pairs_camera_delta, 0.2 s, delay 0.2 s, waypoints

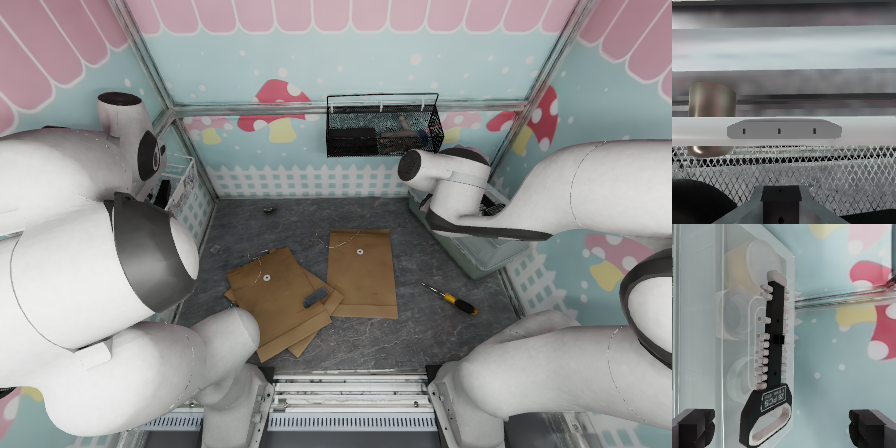R 366 -105 791, 74 8 67, 51 -72 -48, 77. L -508 -73 746, -31 61 73, 1 -76 65, 0. Camera 887, -1 -63 -78

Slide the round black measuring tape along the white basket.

R: position x=+1 y=+0 z=+0 rotation rx=+0.1 ry=+0.2 rz=+0.4 grip=+1 | L: position x=-2 y=+2 z=+1 rotation rx=+0.4 ry=+0.1 rz=-0.1
